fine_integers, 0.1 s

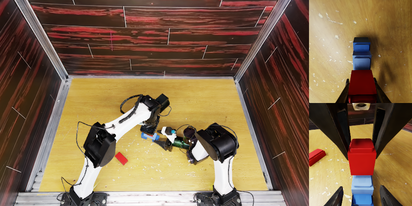R 297 -30 57, 34 92 -22, 94 -35 -2, 56. L 311 9 103, 0 0 -100, 94 -35 0, 31. Camera -82 14 970, 54 -3 -84, -1 -100 3
29739,-2989,5671,-16559,-11344,-13153,5579,31142,903,10261,25847,17846,13,3077

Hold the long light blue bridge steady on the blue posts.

29826,-2471,5090,-16487,-11293,-13276,5632,31130,893,10243,25849,17847,-3,0
